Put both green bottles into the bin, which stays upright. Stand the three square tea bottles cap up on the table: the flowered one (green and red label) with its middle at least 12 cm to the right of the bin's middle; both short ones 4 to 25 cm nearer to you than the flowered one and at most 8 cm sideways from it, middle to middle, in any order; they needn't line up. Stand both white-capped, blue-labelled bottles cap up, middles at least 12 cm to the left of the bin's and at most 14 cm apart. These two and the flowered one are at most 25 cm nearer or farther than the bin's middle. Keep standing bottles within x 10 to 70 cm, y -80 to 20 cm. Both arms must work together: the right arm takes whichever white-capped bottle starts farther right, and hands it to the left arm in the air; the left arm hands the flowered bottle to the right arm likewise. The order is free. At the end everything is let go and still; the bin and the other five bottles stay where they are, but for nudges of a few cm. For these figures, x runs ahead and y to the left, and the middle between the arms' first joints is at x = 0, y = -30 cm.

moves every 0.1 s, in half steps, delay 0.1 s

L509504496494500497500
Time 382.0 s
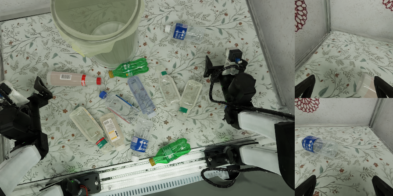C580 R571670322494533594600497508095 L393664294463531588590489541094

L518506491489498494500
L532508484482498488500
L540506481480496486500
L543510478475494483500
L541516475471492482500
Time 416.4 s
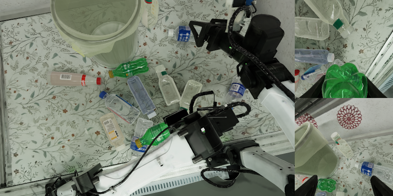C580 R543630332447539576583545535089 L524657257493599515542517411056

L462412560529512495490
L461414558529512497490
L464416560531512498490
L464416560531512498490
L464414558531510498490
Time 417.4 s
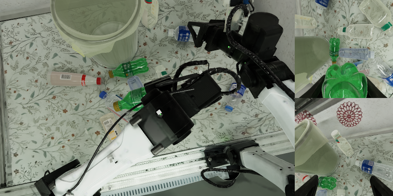C580 R541630331448544573584543534086 L510631280496589545532543416056

R463606469455492461500 L472408562536510495490
R468612463451492458494 L472406564536510493490
R471608460451492458500 L472404564538510493490
R473604458453492456495 L474402564538510493490
R474604456453492456500 L477400565538510491490
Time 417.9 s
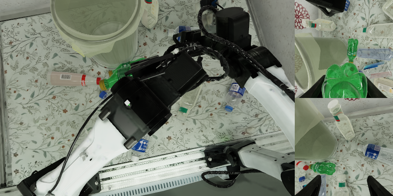C580 R531642326454568557589534531077 L503620291498582558528556422056

R474604452453490456495 L479400567538510491490
R477604451453490456500 L477402569538508491490
R479602449454490455500 L476406571539508489490
R480600447454490455500 L478410573537508489490
R482598446454490455500 L481418578536508484490
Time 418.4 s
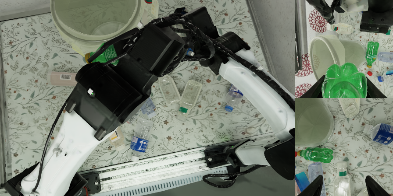C580 R522655321468588536593521531072 L496608304501571570526568431056

R487596440454492455500 L484420583534508480490
R492590444457494457500 L491438588531510477490
R496582444461494460500 L497446591530510473490
R509562455471498470500 L504470596524508470490
R517544465478500477500 L508488599520508467490
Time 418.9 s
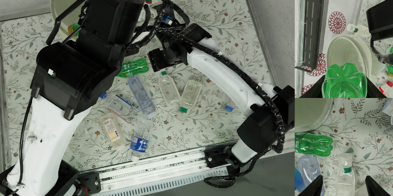C580 R515666315485598515593509535072 L487599318506560580532575442056

R521532474485502483500 L508508599513504462490
R516528479487502485500 L504518594508500459490
R514530482488500488500 L502532588501496453490
R514530482488500488500 L501538580498492449490
R511528484490500490500 L497538571496488444490
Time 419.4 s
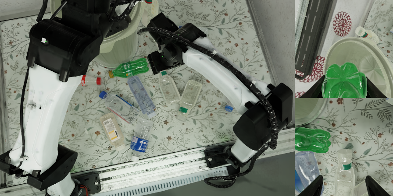C580 R517668313490599511594505535072 L481605335512558580547568444056

R507520487493500493500 L496536566495486442490
R501510492 L494546564490484443490
R501504496 L496560564488484445490
R502504498 L497566560485484448490
R502504498 L496560554487484449490
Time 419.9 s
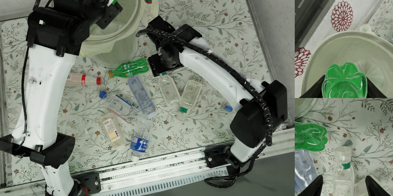C580 R518671311494600508594503534072 L474617345517563576570547446056

L499562547485484452490
L502566541484484456490
L510574534481486462490
L513578527480488468490
L517578519481488474490
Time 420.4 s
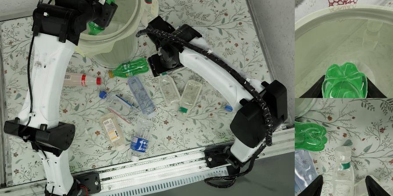C580 R518671311494600508594503534072 L470635351521571568585521451056

L514580511478488477490
L513582507477488481490
L511584504477490483490
L509564504484494487490
L509550504488494490490
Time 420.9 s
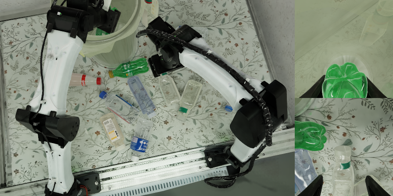C580 R518671311494600507594503534072 L470649351521578558589509456056

L510540502490496490490
L510544502489496492490
L511544504491498492490
L511538504493498493490
L511530504493498493490
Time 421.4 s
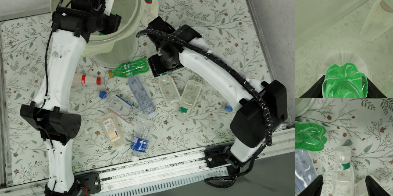C580 R518671311494600508594503534072 L470655350520582553590505458056

L511532504493498493490
L511536504493498493490
L511528504495498493490
L511524504495498493490
L509528504495498493490
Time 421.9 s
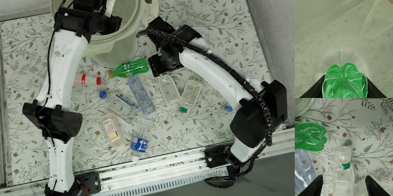C580 R518671311494600508594503534072 L470658349520584551591503459056

L511526504495500493490
L511520506497500493490
L511518506499500494490
L511514506500500492490
L511512508501500492490
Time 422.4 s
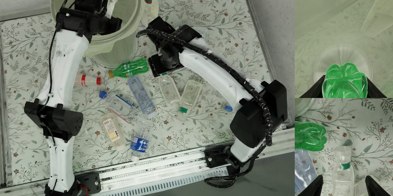C580 R518671311494600508594503534072 L470661349519585549591502459056

L511508508501500492490
L511504508503500494490
L506498509
L505500507
L504502503
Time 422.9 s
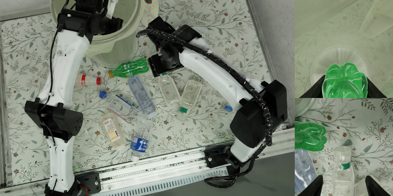C580 R518671311494600508594503534072 L471662350522584549592500460056

hold
hold
hold
hold
hold
R498512502 L500498500500500500520
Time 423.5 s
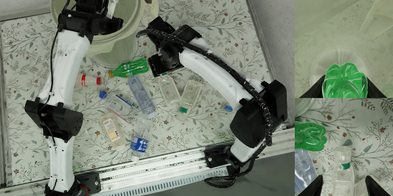C580 R518671311494600508594503534072 L471662350522584550592500460056

R495526503 L500498498500500500520
R493546505 L500498500500500500514
R491560506
R489568506 L500488502502502500500
R486566508 L501478504506502499500
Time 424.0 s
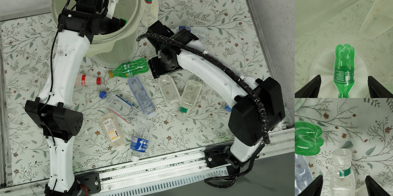C580 R518678311495600507594503534072 L471662350522584550592500460075

R486552508 L502458509512502500500
R486542508 L502442511516502499500
R488530508 L504420513523504498500
R491524506 L503398515529504499500
R491516504502498502492 L501372515536506501500
